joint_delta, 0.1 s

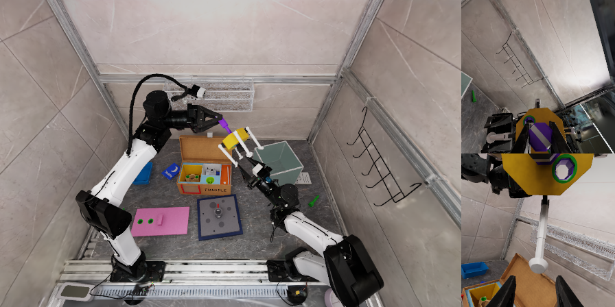R joints 25 66 25 65 -21 -11, 295 -105 350, 64 68 36, 61 -73 30, 41. L joints -23 102 112 -4 67 -66, 350 -14 508, -1 -100 4, -48 4 87, 19. Camera -131 -48 905, 65 -1 -76, 0 -100 1

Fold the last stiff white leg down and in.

R512537545517507503501 L499498500500502499481
